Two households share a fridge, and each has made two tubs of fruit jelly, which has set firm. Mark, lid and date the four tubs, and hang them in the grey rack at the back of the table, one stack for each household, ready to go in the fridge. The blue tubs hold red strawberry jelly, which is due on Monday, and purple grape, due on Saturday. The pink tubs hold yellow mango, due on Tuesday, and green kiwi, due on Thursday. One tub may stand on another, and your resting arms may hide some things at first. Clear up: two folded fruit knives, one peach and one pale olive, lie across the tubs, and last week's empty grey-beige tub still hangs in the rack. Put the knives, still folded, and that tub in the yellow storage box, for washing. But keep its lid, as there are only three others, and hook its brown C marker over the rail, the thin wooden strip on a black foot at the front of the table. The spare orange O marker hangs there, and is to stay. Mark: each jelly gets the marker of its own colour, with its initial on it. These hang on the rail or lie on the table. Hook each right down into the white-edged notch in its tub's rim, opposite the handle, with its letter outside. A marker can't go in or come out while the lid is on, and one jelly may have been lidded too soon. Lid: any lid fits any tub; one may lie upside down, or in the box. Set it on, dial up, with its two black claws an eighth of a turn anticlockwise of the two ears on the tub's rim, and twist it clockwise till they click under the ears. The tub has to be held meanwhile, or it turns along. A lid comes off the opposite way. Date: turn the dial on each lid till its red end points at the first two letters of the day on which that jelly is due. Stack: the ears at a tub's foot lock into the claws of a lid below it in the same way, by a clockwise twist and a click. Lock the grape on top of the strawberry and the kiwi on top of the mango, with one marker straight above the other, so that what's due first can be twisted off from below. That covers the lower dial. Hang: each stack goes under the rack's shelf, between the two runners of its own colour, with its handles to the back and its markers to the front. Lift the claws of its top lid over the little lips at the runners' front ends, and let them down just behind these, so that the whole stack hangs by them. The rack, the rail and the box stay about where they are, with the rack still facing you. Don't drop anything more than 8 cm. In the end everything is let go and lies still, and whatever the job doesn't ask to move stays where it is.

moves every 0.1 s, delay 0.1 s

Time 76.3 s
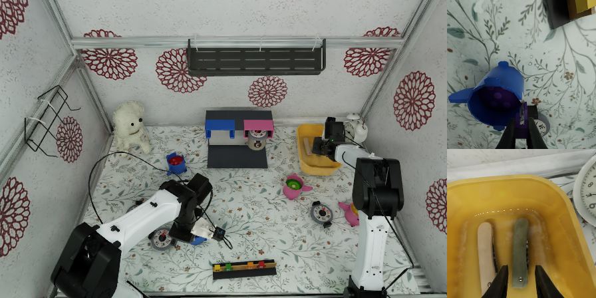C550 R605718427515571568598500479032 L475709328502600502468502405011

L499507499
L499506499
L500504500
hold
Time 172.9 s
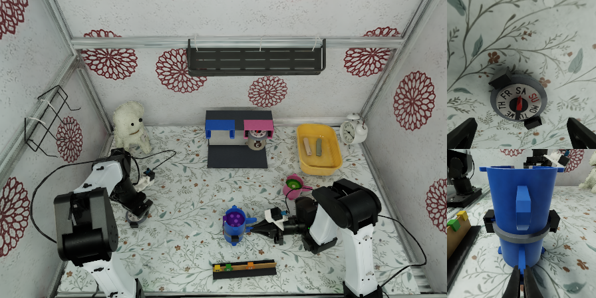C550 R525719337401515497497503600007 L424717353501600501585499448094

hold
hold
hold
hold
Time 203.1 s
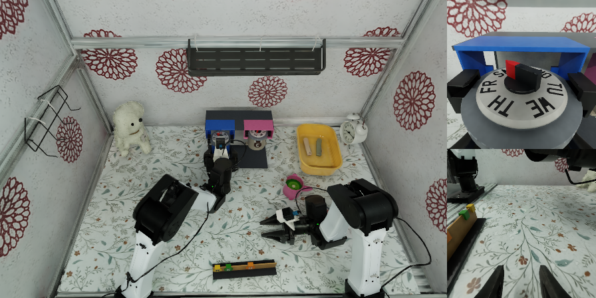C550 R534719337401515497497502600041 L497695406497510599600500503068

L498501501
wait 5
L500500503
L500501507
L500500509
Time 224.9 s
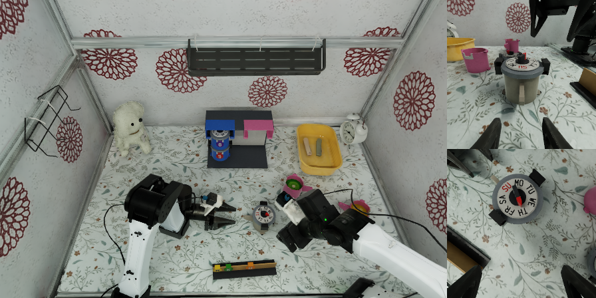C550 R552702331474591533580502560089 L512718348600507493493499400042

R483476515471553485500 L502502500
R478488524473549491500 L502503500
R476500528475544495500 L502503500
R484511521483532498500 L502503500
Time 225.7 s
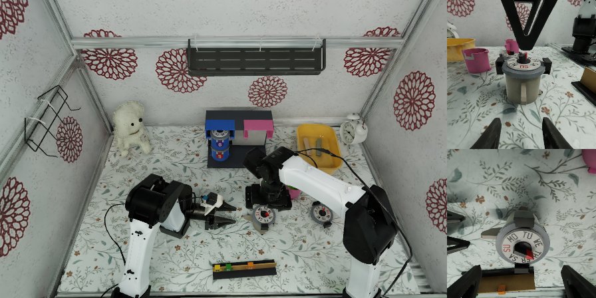C550 R536702345499600499600501495089 L512718349600506493493500400042

R504503503501503499500
R504503503501502498500
R505503502501502498500
R505502502501502498500
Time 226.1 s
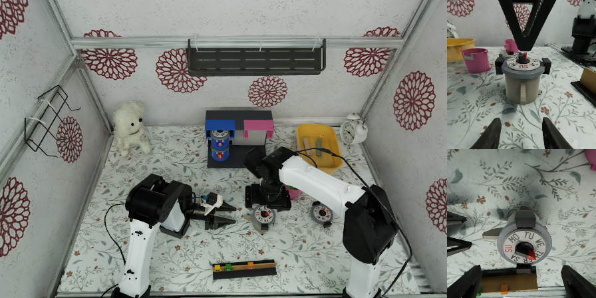C550 R536702346498600499600501493089 L512718349600506493493499400042

R505502502
R504502502
R503501502
R503501501
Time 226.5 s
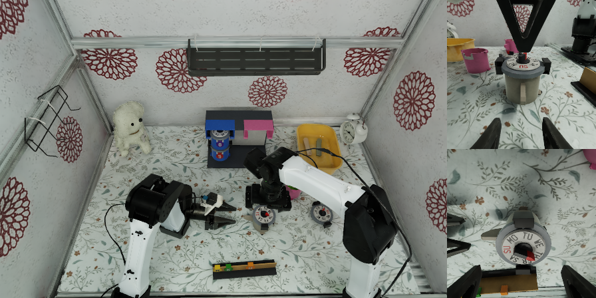C550 R536703345499600499600501492089 L512718349600506493493499400042

R502500502
R502500502
R501499501
hold
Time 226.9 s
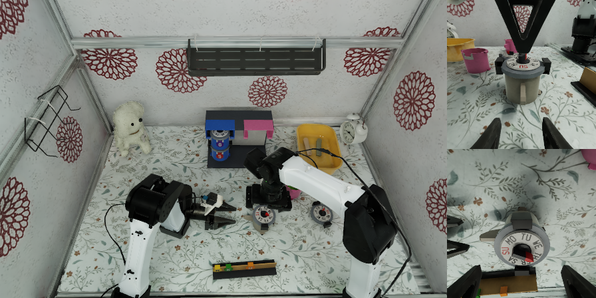C550 R537703346499600499600501492089 L512718349600506493493499400042

hold
hold
hold
L511501499501499500500
L522502498501498500500
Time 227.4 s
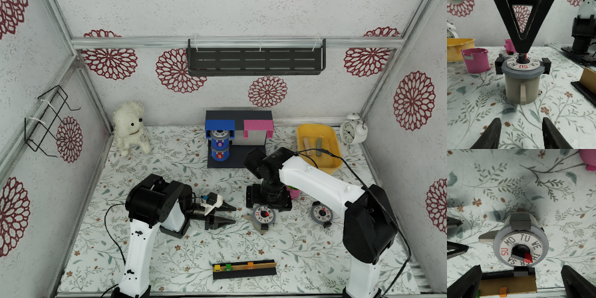C550 R537703346500600500600500492089 L512718349600506493493499400042

L527503498
L526502502501497500500
L517499508502496499500
L511497511502495499500
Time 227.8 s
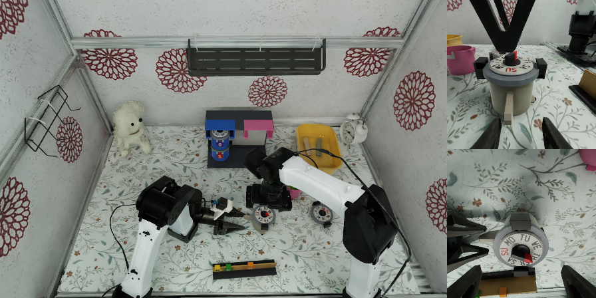C550 R537703346500600500600500492089 L521721344599507489489497401042

L505496510503495499500
L502496508503496499500
L501496508503497499500
L501496507503497499500
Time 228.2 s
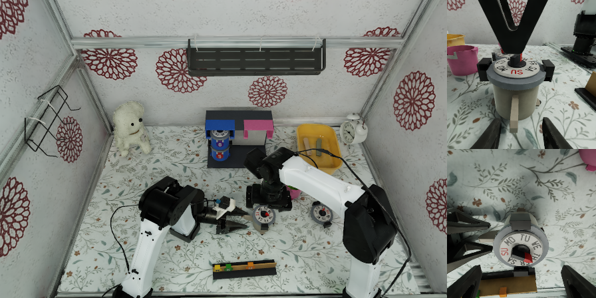C550 R537703346500600500600500492089 L522721346599507491491497400042

L501496507503497499500
L501497506503497499500
L501497506502498499500
L501498504
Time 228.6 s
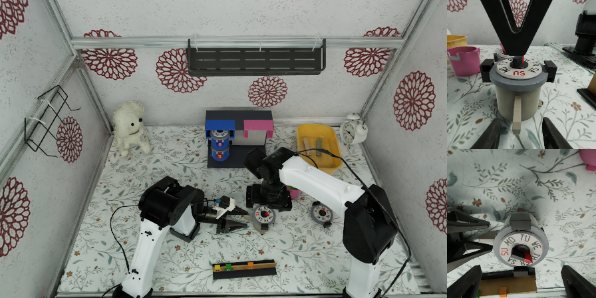C550 R537703346500600500600500492089 L522720347599507492492498400042

L500499503
hold
hold
hold
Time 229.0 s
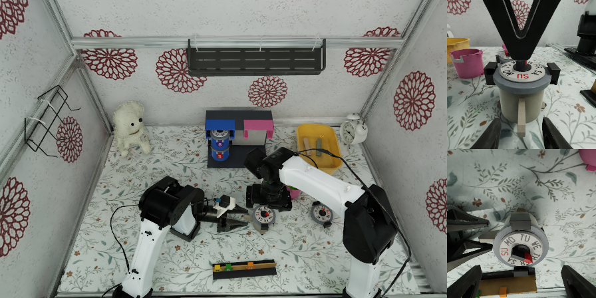C550 R537703346500600500600500492089 L522720347600506493493499400042

L500500499500500500460
L500500499500500500460
L500500499500500500479
L500500499500500500494
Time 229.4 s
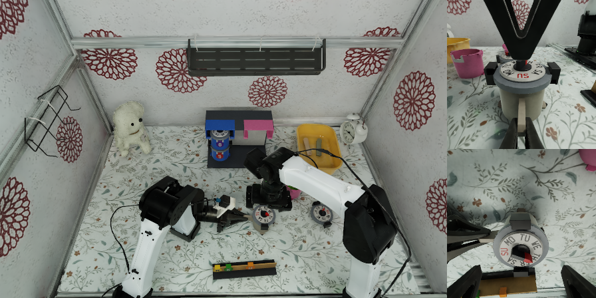C550 R537703346500600500600500492089 L522720348600506493493499400006

L500500499500500500494
L499500499500500500494
L499500500
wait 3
R497510504502498501500
R494520508503496502500
R495529507502496502500
R499534503501496500500
R501531500499497499500
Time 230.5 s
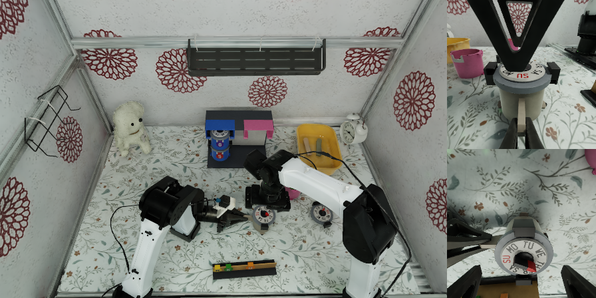C550 R536706347498600501600502492089 L522720347600506493493499400006

R502526497498497498500
R502518499499497499500
R501514499
R501511499
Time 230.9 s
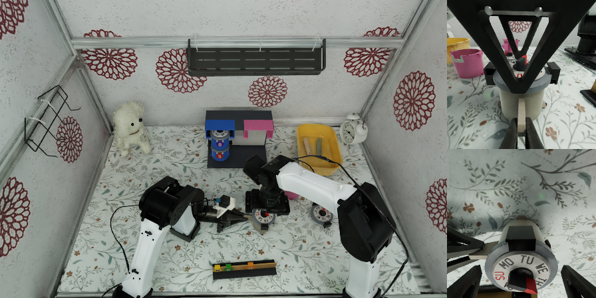C550 R537711346499600500600501493089 L522720347600506493493499400007

R501510499
R502510498
R502510498
R502508498
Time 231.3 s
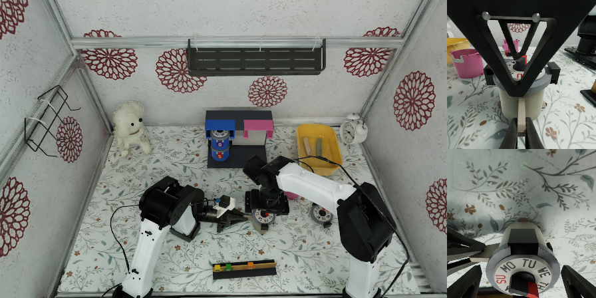C550 R537712347499600501600501494089 L522720347600506493493499400007

R501506499
R500503500
hold
hold
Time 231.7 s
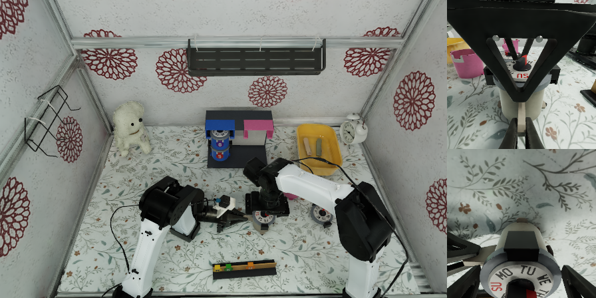C550 R537714346500600500600500495089 L522720347600506493493499400007

hold
hold
R500500500500501500460
R500500500500501500460
R501500500500501500460
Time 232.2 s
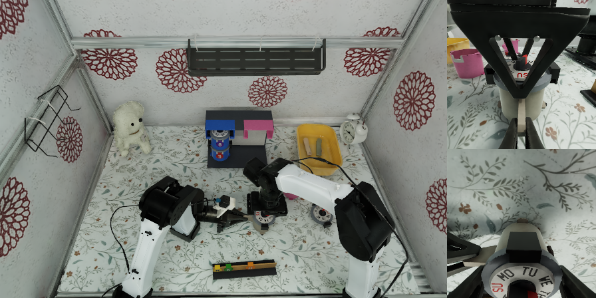C550 R537714346499600500600501495077 L522720347600506493493499400007

R501500500500501500460
R500500500500501500460
R500500499500489500490
R500500500500477499490
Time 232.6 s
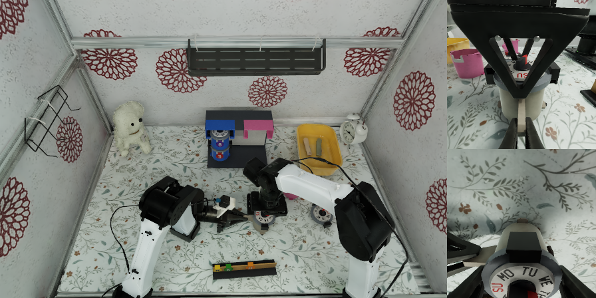C550 R537714346499600500600501496077 L522720347600506493493499400007

R501500500500466499490
R501500500500459499490
R501500500500456499490
R501500500500456499490
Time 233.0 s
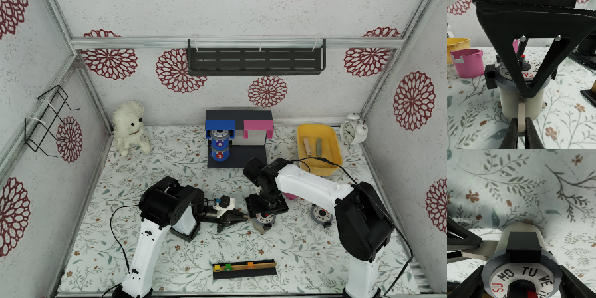C550 R537714347499600500597501523077 L522720347600506493493499400007

R501500500500460499490
R502500500500465499490
R502500500500473499490
R502501500500479499490
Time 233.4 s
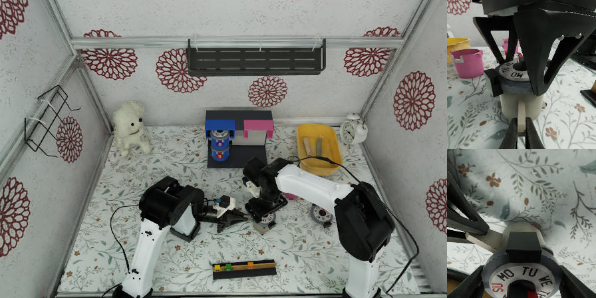C550 R536714347499600500583501556077 L522720347600506493493500400007

R501501500500485499490
R502501500500490499490
R502501500500494499490
R502501500500496499490
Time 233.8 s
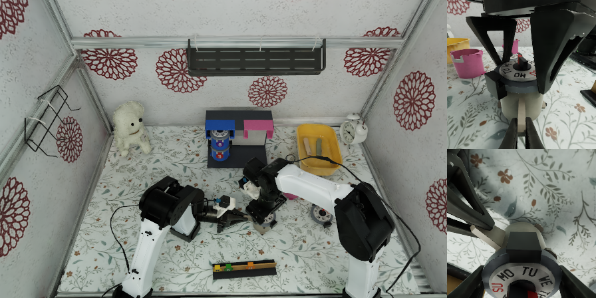C550 R536714347499600500575501566077 L522720347600506493493500400007

R502501500500497499490
hold
hold
hold
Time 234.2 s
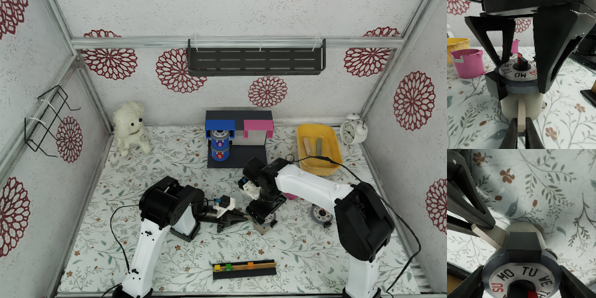C550 R536714347499600500573501568077 L522720347600506493493500400007

hold
hold
hold
R506479495499498498490
R510458490498496497490
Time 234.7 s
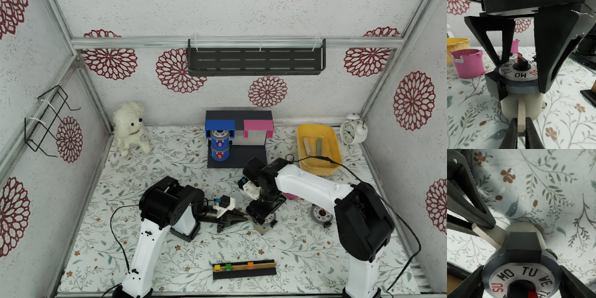C550 R536714347499600500573501569077 L522720347600506493493500400007

R516437487499488498490
R521422485501481500490
R528430481503476503490 L500501502
R533443479504472505490 L500500502
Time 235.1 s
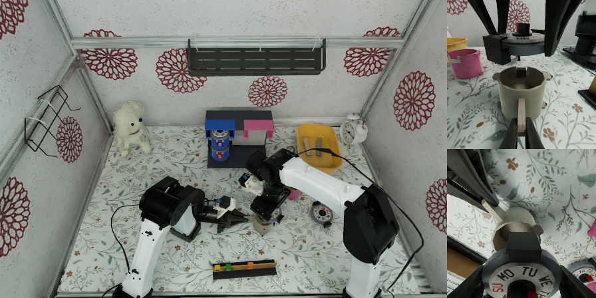C550 R540702346502600499564499577077 L523720347599506492492499400007

R537472480506469505490 L500500502
R537495482507466505490 L500500502
R535525483508463504490
R529541489511461505490
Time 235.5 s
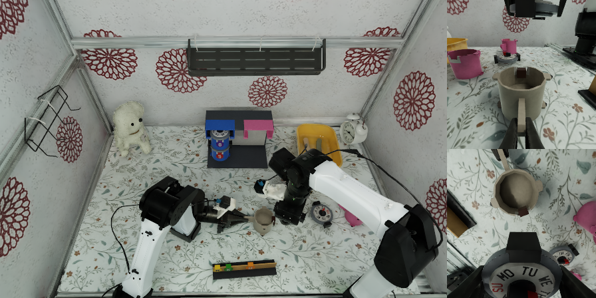C550 R554696339501600502540498592077 L523720347599506492492499400007

R520551493510464505490
R511552499509469505490
R500545505506477505490
R495540506504485505490
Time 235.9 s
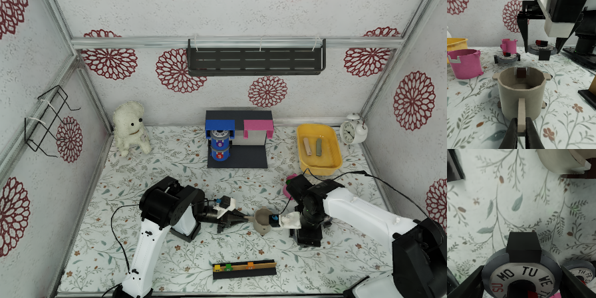C550 R566716330503600500509499600077 L523720347599506492492499400007

R492528508503491505490
R493521506502496505490
R493511505502498505490
R493507504501500505490
